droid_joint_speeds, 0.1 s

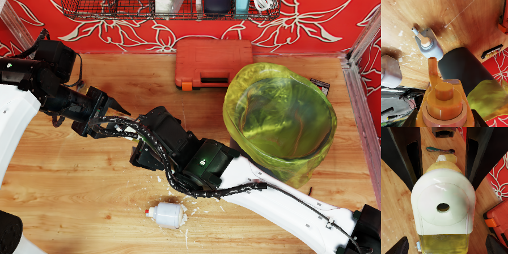R joints 57 100 87 -25 10 -24, 306 100 244, 57 56 -60, 82 -40 41, 76. L joints -8 101 100 -80 38 -66, 331 157 246, 6 -64 -76, 82 -41 41, 45. Camera 12 -24 838, 46 3 -89, 2 -100 -2

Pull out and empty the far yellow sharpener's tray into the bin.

[-0.01, 0.01, 0.03, -0.04, -0.02, 0.00, 0.61, 0.00, 0.00, 0.00, 0.00, 0.00, 0.00, 1.00]
